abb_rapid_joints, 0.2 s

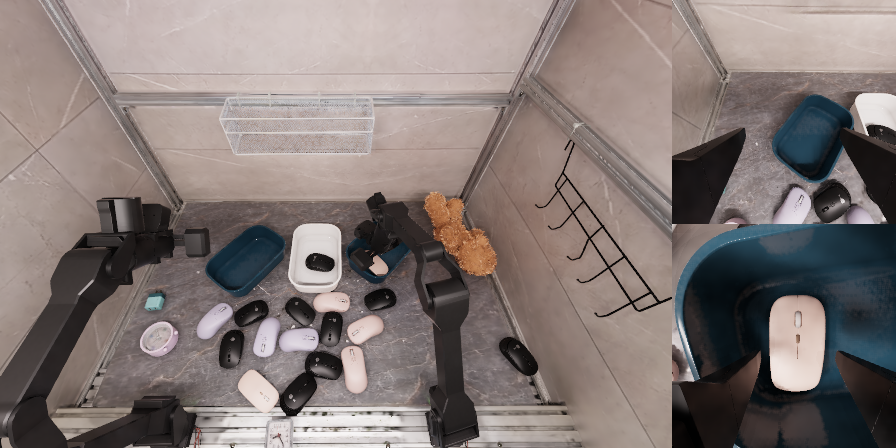R joints 13 129 106 -60 -3 -26, 448 -188 48, 10 8 -99, 63 -77 0, 68. L joints 0 71 73 -44 1 0, 356 305 283, 76 -1 -65, 0 -100 1, 86. Camera -48 -56 803, 65 -1 -76, -1 -100 0
T_ROB_R: MoveAbsJ [13.3,128.8,106.1,-60.4,-3.4,-25.5], vmax, fine, tool0;
T_ROB_R: g_MoveTo 68.2;
T_ROB_L: MoveAbsJ [0.2,70.7,73.3,-43.5,0.8,0.1], vmax, fine, tool0;
T_ROB_L: g_MoveTo 86.0;

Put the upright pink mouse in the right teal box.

T_ROB_R: MoveAbsJ [13.3,128.4,108.8,-63.5,-3.5,-25.6], vmax, fine, tool0;
T_ROB_R: g_MoveTo 69.4;
